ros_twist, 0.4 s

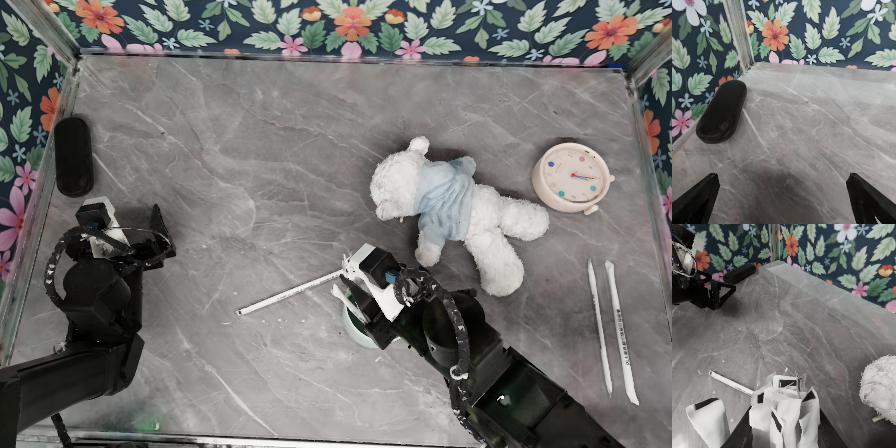R 278 -20 182, 61 68 -40, 74 -67 0, 33. L 374 354 90, 92 26 -29, 25 -97 -6, 96. Camera 156 0 762, 31 2 -95, 4 -100 -1

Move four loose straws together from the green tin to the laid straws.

right_twist: {linear: {x: 0.001, y: -0.001, z: 0.000}, angular: {x: 0.00, y: 0.00, z: 0.00}}
right_gripper: {position: 0.023}
left_twist: {linear: {x: 0.000, y: 0.000, z: 0.000}, angular: {x: 0.00, y: 0.00, z: 0.00}}
left_gripper: {position: 0.096}
